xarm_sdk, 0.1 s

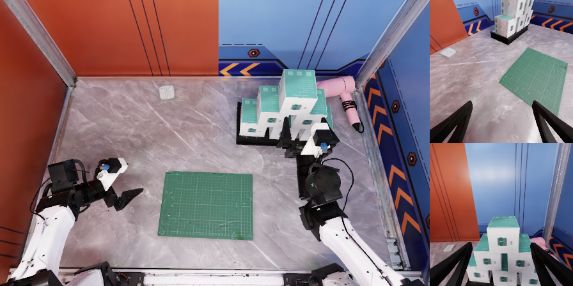R 383 -237 299, 99 0 15, 1 -100 -4, 93. L 287 246 133, 50 -71 -51, -82 -58 1, 93. Camera 6 -14 950, 44 1 -90, 1 -100 -1
right.set_servo_cartesian([383.2, -236.9, 298.5, -16.0, -80.8, -163.8])
right.set_gripper_position(842)
left.set_servo_cartesian([286.9, 246.0, 133.4, 179.0, -59.6, -53.8])
left.set_gripper_position(847)

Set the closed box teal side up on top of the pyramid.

right.set_servo_cartesian([383.0, -232.4, 269.0, -12.1, -86.8, -167.2])
right.set_gripper_position(850)
left.set_servo_cartesian([287.0, 246.1, 133.5, 178.9, -59.6, -53.8])
left.set_gripper_position(850)
